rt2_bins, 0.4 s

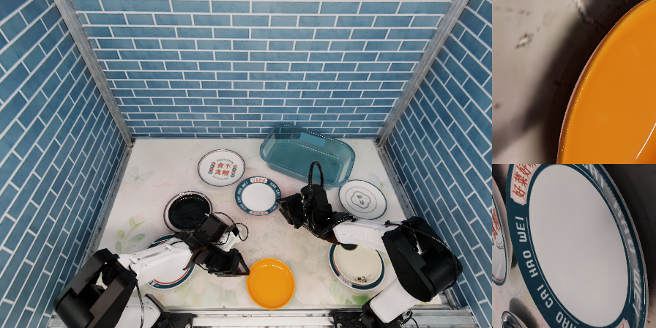R 357 -75 76, 60 53 -60, -46 -39 -80, 32. L 140 62 49, -14 -68 -72, -15 -70 70, 31. Camera -121 60 890, 63 -1 -77, -1 -100 1

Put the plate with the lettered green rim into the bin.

0 129 129 120 128 128 128 167 128 128 128 128 128 128 166
